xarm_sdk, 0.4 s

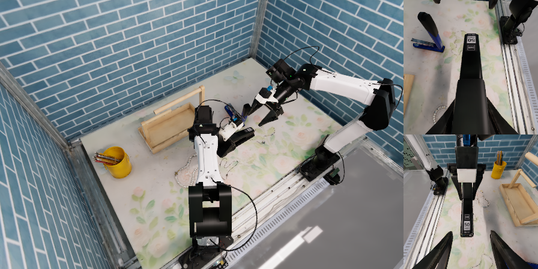R 237 -88 244, 1 86 -50, 100 -1 -1, 60. L 227 41 185, -4 -66 -75, -100 -1 7, 37. Camera -116 403 934, 48 -33 -81, -57 -82 0
right.set_servo_cartesian([237.4, -87.8, 243.9, -178.9, -59.7, 88.4])
right.set_gripper_position(555)
left.set_servo_cartesian([227.2, 40.8, 185.3, 175.0, -41.4, -86.1])
left.set_gripper_position(337)

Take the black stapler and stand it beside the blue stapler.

right.set_servo_cartesian([238.1, -87.3, 243.5, -179.2, -59.7, 88.5])
right.set_gripper_position(566)
left.set_servo_cartesian([233.6, 37.6, 194.3, 178.6, -43.1, -88.9])
left.set_gripper_position(0)
